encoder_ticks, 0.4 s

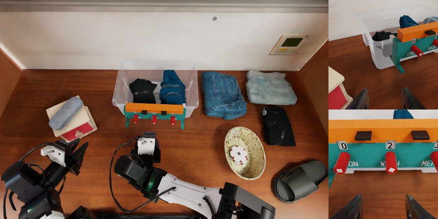R joints 65 98 53 1 60 39, 295 38 157, 93 -4 -35, -4 -100 1, 39. L joints 40 37 25 -17 61 27, 249 265 219, 88 -39 -26, -41 -91 1, 32. Camera 60 -15 820, 47 -1 -88, 0 -100 1
2786,3159,2647,2061,2734,2497,39,2500,2473,2330,1851,2739,2356,32

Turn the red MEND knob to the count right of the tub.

done
